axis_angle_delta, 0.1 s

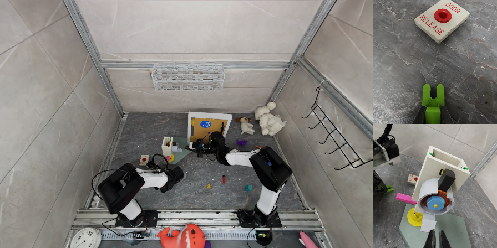R 326 55 155, 17 96 -22, 92 -7 39, 7. L 219 241 18, 51 50 -70, 71 -71 1, 13. Camera -120 63 901, 64 0 -77, 0 -100 0

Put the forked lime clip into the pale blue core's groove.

right position: -0.2 -0.6 -0.4; rotation: -0.25 0.69 -0.68 3.9; gripper: 3.6
left position: -0.1 0.0 0.8; rotation: 0.08 0.99 -0.09 1.0; gripper: 0.0
